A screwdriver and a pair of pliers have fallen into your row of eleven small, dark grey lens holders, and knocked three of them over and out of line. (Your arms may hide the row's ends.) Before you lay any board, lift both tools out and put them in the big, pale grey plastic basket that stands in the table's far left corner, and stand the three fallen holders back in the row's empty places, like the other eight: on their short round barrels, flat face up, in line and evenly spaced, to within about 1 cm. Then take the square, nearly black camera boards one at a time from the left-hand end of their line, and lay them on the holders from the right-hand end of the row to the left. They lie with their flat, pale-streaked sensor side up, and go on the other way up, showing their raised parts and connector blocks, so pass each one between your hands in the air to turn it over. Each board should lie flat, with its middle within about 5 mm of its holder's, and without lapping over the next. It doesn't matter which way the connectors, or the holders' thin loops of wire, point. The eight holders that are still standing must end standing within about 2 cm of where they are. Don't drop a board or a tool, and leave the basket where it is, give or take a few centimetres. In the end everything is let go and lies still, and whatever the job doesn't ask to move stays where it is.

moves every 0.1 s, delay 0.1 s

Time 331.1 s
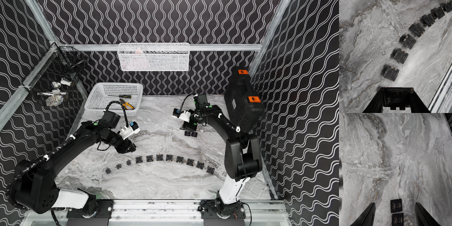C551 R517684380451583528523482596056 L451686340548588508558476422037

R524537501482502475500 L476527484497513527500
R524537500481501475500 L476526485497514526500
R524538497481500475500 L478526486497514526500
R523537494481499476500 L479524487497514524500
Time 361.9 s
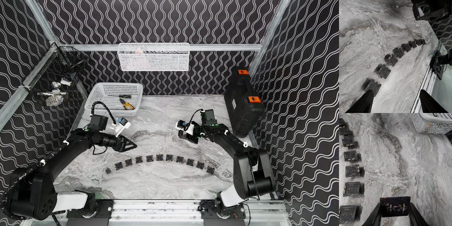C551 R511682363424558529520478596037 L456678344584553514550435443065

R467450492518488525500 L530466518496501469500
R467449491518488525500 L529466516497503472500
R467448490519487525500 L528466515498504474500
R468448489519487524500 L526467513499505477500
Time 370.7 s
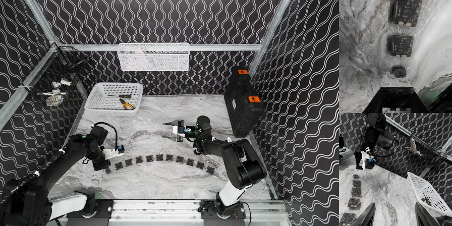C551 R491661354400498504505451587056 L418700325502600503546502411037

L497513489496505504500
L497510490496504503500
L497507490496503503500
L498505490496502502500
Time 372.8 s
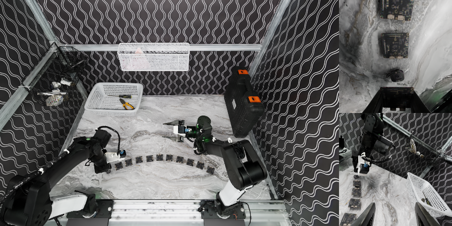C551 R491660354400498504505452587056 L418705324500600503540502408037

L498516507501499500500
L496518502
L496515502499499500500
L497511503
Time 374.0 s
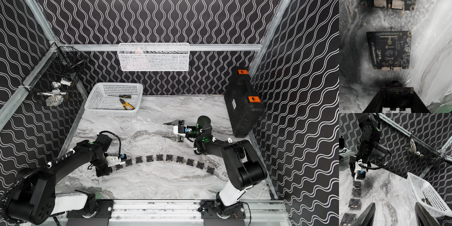C551 R491660354400498504505452587056 L416714321499600499540499408037

L499501504
L499501504
L499501503
L499501503
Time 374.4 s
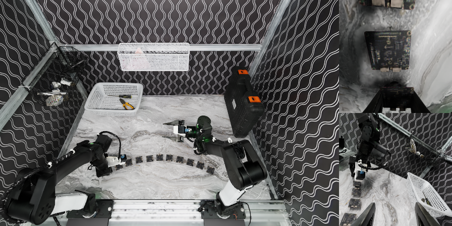C551 R491660354400498504505452587056 L416714321499600500540500408037

L499501501
hold
hold
hold
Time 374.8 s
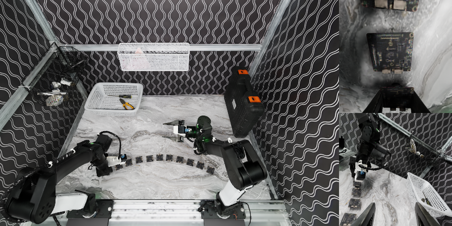C551 R491660354400498504505452587056 L416714322499600500540500408037

L499500500500499500526
L499500500500499500526
L499500500500500500517
hold
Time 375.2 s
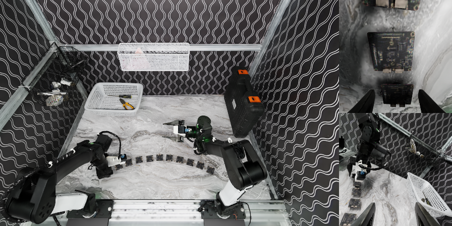C551 R491660354400498504505452587056 L416714322499600500540500409061

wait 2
L500495500
L500489500
L500479500
L501468502
L501461503
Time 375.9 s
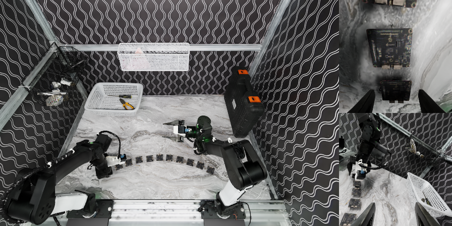C551 R491660354400498504505452587056 L416711322499600500541500409061

L500461500
L499467496
L499472494
L499481494
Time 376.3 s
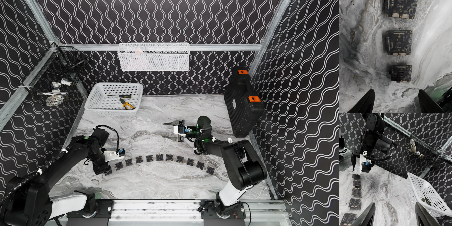C551 R491660354400498504505452587056 L416701323499600501541502409061

L499487495
L499492497
L500492499
L501492501
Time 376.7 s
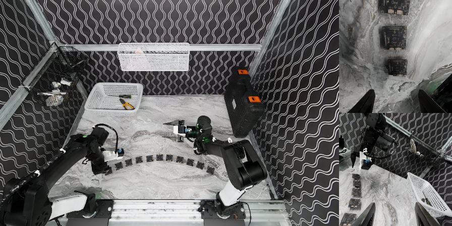C551 R491660354400498504505452587056 L416700322499600499541499409061

L501493502
L501494502
L501496501
hold
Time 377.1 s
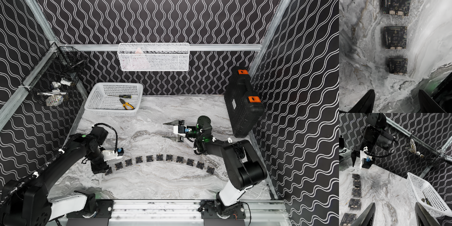C551 R491660354400498504505452587056 L416698322499600500541500409061

hold
hold
hold
hold
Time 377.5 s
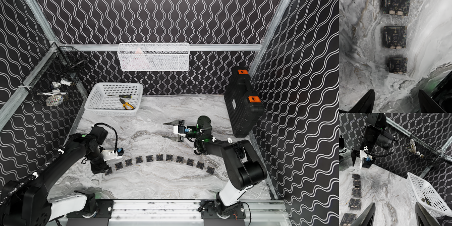C551 R491660354400498504505452587056 L416698322499600500541500409061

hold
hold
hold
hold
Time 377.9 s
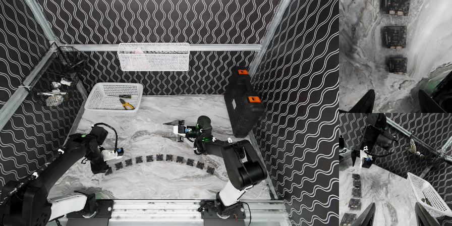C551 R491660354400498504505452587056 L416698322499600500541500409061

hold
hold
hold
hold
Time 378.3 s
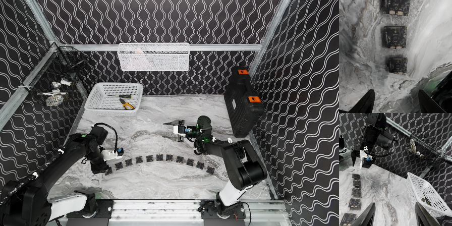C551 R491660354400498504505452587056 L416698322499600500541500409061

hold
hold
hold
hold
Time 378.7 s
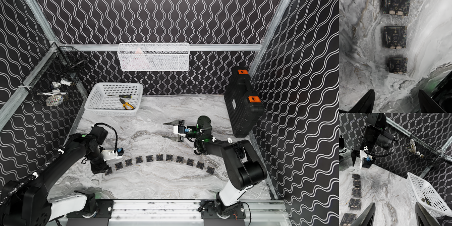C551 R491660354400498504505452587056 L416698322499600500541500409061

done
